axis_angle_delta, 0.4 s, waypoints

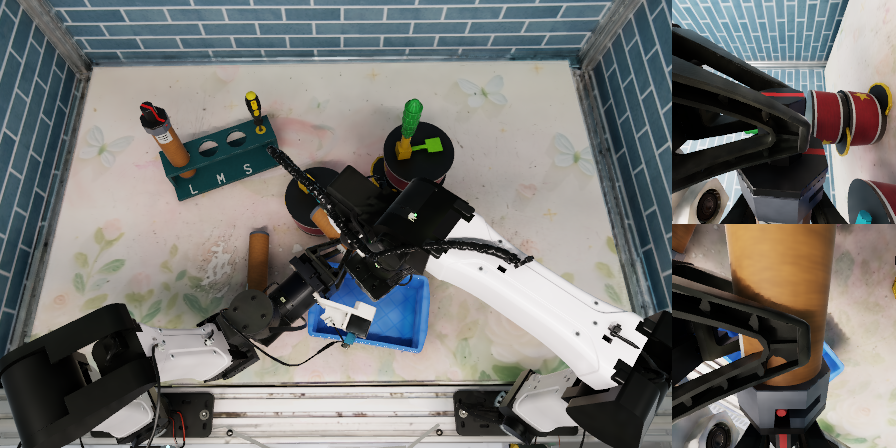R 197 -69 180, 6 8 -100, 65 -76 -2, 20. L 241 -29 178, 67 -74 6, 3 -5 -100, 37. Camera 10 -12 845, 37 1 -93, 0 -100 -1

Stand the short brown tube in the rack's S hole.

right position: 0.0 0.0 0.0; rotation: -0.89 0.25 -0.39 0.5; gripper: 0.8
left position: -0.2 -0.2 0.0; rotation: 0.12 0.24 0.96 0.6; gripper: 2.6
